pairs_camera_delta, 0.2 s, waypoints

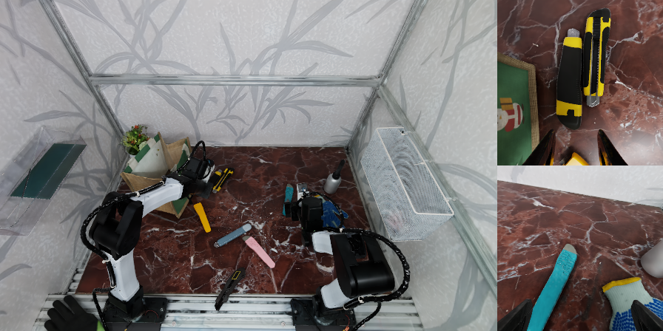R 210 142 975, 1 -38 93, 99 -12 -6, 95. L -181 93 1017, 14 13 98, 93 34 -17, 40. Camera 929, 0 -63 -78

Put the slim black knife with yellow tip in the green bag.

R: position x=+0 y=+0 z=+0 | L: position x=-6 y=+4 z=+15 rotation rx=+0.1 ry=-1.2 rz=+0.7 grip=+1
